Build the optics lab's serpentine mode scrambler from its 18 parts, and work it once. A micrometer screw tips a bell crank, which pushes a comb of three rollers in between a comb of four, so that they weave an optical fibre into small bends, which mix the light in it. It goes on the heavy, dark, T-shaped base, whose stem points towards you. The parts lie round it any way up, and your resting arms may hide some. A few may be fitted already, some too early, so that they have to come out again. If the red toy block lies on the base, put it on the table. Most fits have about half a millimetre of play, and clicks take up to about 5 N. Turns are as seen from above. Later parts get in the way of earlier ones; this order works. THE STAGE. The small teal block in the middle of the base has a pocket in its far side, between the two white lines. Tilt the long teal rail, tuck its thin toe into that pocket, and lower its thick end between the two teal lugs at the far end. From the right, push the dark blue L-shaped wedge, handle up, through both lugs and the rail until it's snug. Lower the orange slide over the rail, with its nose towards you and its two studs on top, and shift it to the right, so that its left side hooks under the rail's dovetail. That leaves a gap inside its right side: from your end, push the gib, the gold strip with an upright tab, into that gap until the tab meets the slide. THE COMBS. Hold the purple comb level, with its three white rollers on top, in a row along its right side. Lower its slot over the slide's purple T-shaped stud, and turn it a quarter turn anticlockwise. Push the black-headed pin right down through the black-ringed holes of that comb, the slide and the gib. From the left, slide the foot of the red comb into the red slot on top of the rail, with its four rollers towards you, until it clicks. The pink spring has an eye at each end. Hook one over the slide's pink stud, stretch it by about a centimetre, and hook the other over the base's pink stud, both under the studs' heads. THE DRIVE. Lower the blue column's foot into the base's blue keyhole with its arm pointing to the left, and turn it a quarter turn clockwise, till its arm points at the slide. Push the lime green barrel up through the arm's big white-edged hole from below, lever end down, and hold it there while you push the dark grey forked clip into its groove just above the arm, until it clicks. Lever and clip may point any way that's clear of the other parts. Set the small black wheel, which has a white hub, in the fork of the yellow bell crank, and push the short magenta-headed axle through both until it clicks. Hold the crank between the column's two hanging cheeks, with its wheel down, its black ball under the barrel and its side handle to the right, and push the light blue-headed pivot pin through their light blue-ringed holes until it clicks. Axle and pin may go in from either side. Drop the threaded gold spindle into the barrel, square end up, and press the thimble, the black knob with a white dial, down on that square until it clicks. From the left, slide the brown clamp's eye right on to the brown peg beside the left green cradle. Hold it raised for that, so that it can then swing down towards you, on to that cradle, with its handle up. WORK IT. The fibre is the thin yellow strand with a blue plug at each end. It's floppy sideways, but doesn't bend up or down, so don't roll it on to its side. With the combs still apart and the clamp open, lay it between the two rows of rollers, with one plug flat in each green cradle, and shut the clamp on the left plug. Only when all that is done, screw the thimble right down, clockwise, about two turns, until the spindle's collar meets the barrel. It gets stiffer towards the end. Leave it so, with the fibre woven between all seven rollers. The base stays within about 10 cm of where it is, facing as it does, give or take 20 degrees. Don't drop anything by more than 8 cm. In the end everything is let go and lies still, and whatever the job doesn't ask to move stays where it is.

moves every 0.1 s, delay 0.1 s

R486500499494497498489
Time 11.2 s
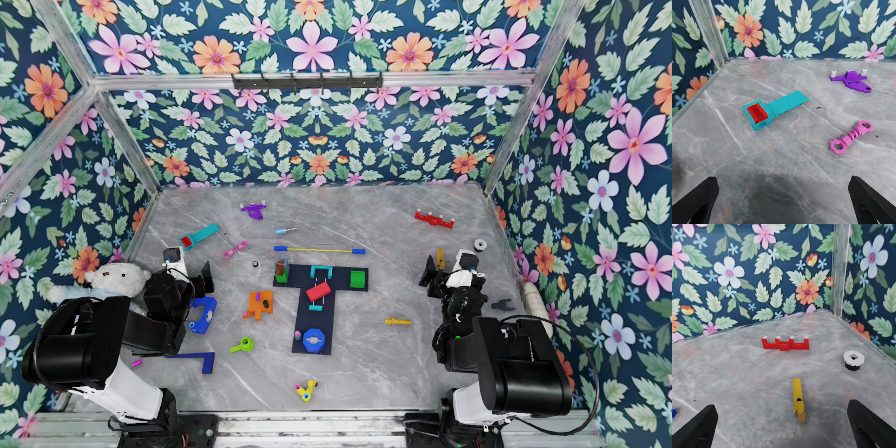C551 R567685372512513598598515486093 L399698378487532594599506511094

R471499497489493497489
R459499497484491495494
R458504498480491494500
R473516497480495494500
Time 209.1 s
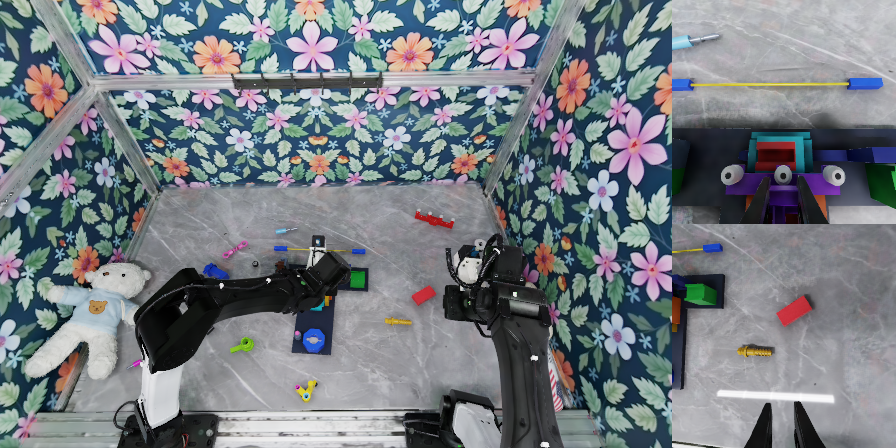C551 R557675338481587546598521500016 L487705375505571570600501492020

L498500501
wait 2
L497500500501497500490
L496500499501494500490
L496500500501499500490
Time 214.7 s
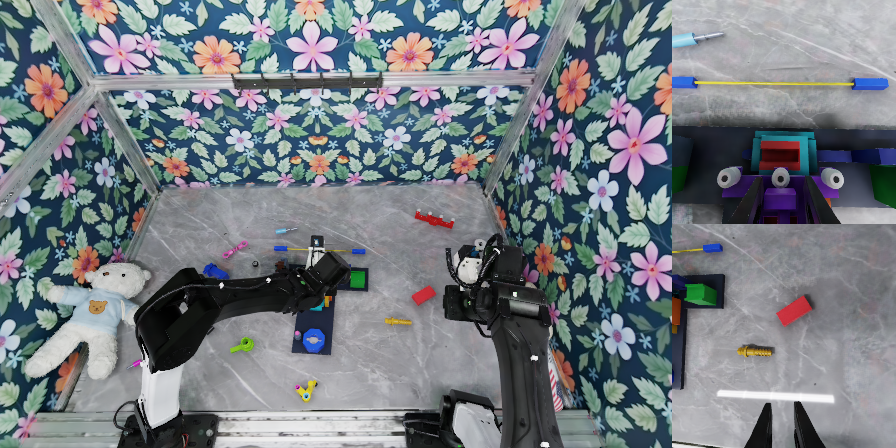C551 R557675338481587546598521500016 L486705375504571570600501493030

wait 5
L498499496
L498497494498500501500
L497494492
L496492490
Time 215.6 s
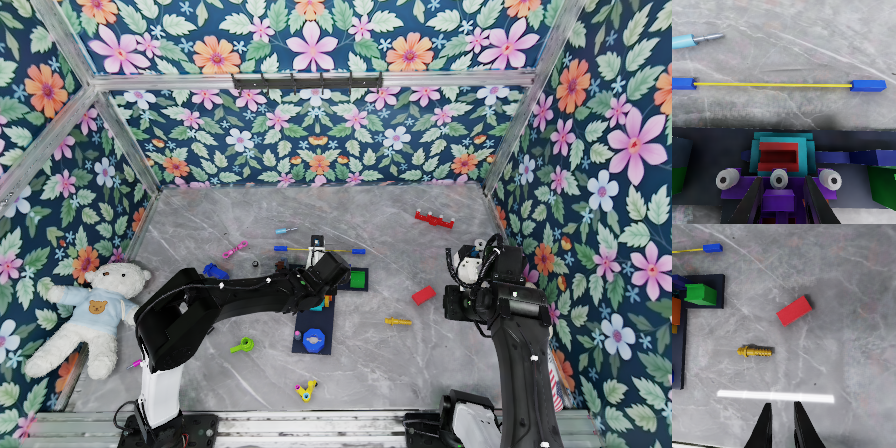C551 R557675338481587546598521500016 L486705375503571570600502493030

L498486487
L498481484
L494471478499500499500
L489465473498500499500
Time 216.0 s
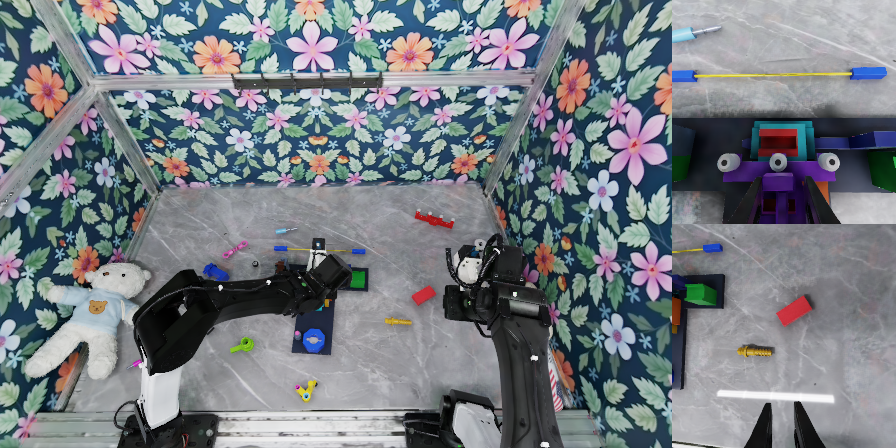C551 R557675338481587546598521500016 L487703371504572569600503491030

L473471474493502502500
L460480476487504505500
L461493479486504506500
L456501480482506508500
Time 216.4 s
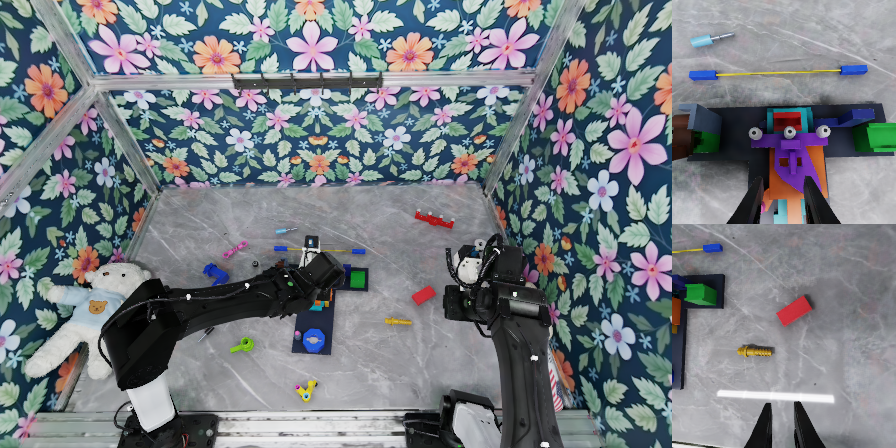C551 R557675338481587546598521500016 L480694366505576565599503489030

L455505477480509509500
L463505478482509507500
L462503477481510506500
L461503475480512506500
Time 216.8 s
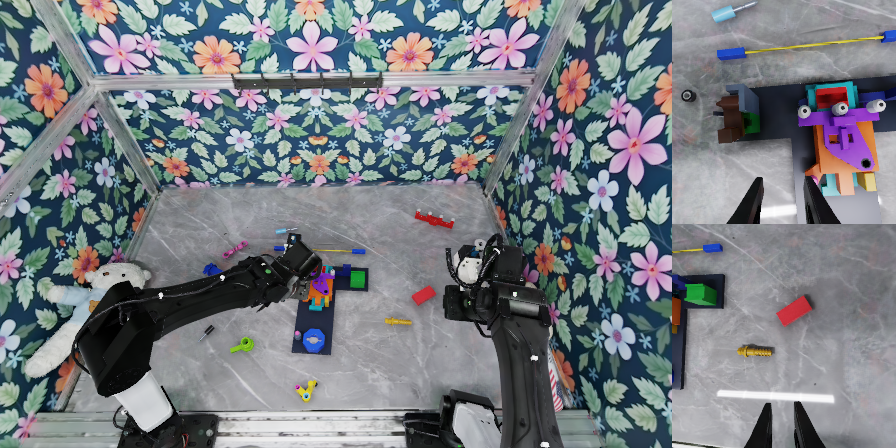C551 R557675338481587546598521500016 L469695363503585552598508482030

L466503477482510506500
L463504476481511506500
L462504474480512506500
L467503476482511505500
